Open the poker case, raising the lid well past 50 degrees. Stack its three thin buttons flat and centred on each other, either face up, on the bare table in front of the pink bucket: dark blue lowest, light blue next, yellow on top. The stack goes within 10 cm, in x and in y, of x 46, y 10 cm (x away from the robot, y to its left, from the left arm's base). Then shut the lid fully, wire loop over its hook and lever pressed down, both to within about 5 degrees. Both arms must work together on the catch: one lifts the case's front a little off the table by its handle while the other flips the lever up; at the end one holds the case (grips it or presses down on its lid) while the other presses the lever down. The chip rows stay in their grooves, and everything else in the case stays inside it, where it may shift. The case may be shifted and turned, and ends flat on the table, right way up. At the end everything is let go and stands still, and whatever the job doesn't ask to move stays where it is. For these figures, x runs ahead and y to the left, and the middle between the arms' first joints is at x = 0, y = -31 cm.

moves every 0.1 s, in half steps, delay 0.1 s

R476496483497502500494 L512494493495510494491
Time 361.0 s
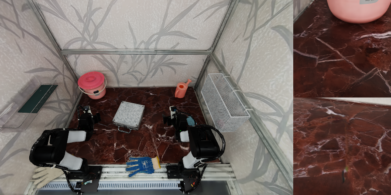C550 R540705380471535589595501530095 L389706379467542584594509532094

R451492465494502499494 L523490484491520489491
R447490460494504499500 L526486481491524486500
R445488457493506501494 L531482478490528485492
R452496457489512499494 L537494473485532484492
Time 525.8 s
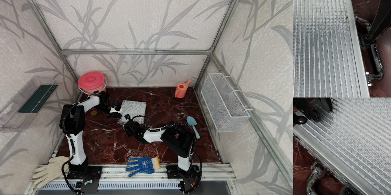C550 R464713357456562564583501556000 L449708372573567484476503403015

R503532497 L485544466486504511500
R506528495502504499500 L485544469486504511500
R511528494 L484544467486504511500
R513530494499502496500 L485544469486504511500
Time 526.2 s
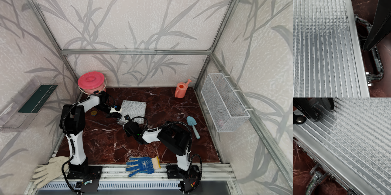C550 R462715358454560565583502556000 L449708372573567484476503403015

R516534495498502494500 L484544467486504511500
R518532493497502493500 L485544469486504511500
R523532497495502491500 L485544466486504511500
R526532500495504491500 L485544469486504511500
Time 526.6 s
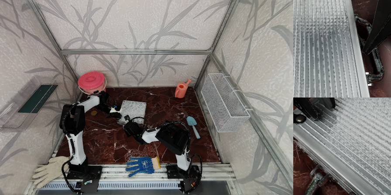C550 R462717359454560565583502556000 L449708372573567484476503403015

R526534500495504491500 L485544469486504511500
R526532500497504490500 L485544469486504511500
R526530500496504488500 L484544467486504511500
R528530500496506488500 L484544467486504511500
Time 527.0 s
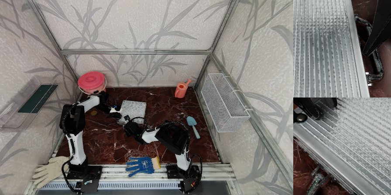C550 R461717359453560565582503557000 L449708372573567484476503403015

R528528500496506488500 L484544467486504511500
R528528500496506488500 L486544467486504511500
R528528500497506490500 L485544466486504511500
R527526499497506490500 L484544467486504511500
R527526499497504490500 L484544467486504511500
R524520501497504490500 L484544467486504511500
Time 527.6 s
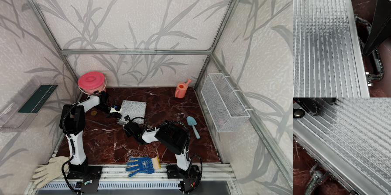C550 R462719358454561564582503557000 L449708372573567484476503403015

R515510503499504493500 L484544467486504511500
R501494504 L485544466486504511500
R497492503 L484544467484504513500
R498494501 L484544467484504513500
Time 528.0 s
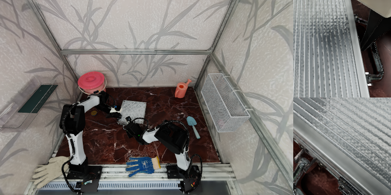C550 R465722358457564564583501556000 L449708372573567485476504403015

R503482487504502502514 L485544466484504513500
R507472471504502502506 L485544466484504513500
R522458451512506506518 L488520469486504509500
R527448435517510512512 L490498469487504503500
R508446440515504516510 L492494471487504503500
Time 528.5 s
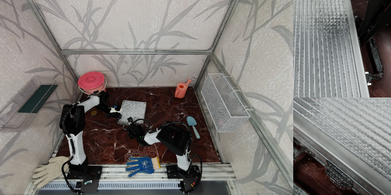C550 R470720355461563567585497552014 L449708372573567484476503403015

R509442444519508520521 L488476469487502500500
R502428452521508526521 L488458469489500496500
R495414453524508532511 L490448469489500493500
R472412469521502535500 L484442467492500494524
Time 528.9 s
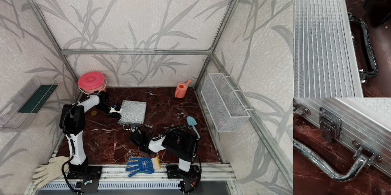C550 R478720345467560573587489548039 L448707371571568482475501403015

R463424489515502534500 L476436468495500494524
R462438497510500531500 L472436466495500494513
R461446493507496528500 L474440467495500494500
R460448492506494526500 L478448466495500494500
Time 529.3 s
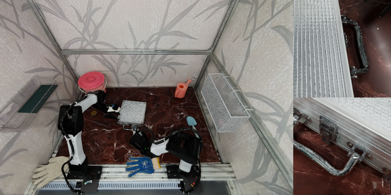C550 R479716344467555577589490545039 L445703370571568482475500403038

R458450490506492526500 L482454465495500494500
R462454492505494525500 L485456469495500494500
R472466494502494519500 L485456469495500494500
R482482497502496512500 L485456469495500494500
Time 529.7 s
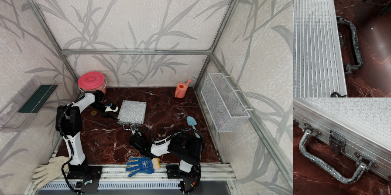C550 R476712343463551578589495546039 L443700369572567482475500403038

R487492497499496506500 L487458472496500495500
R493498498 L491460474496500495500
R496502498 L494464477496500495500
L494468477496500495500
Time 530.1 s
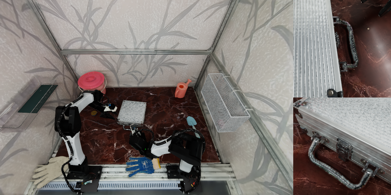C550 R474710343459548578588499547039 L442698368572567481474500403038

L495470478496500495500
L495470478496500495500
L496474480496498495500
L500482484496500495500
